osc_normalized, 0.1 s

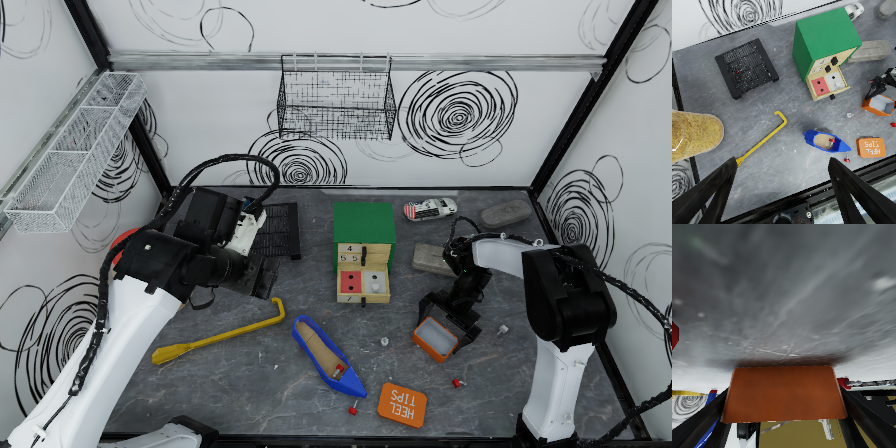R 254 -186 25, -39 35 -85, -69 -72 3, 92. L 262 206 287, 51 -19 -84, -35 -94 0, 93. Camera -117 58 861, 64 -1 -76, 0 -100 1

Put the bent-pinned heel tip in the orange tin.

[-0.017, -0.023, 0.067, -0.004, 0.030, 0.024, -1.00, 0.000, 0.000, 0.000, 0.000, 0.000, 0.000, -1.00]
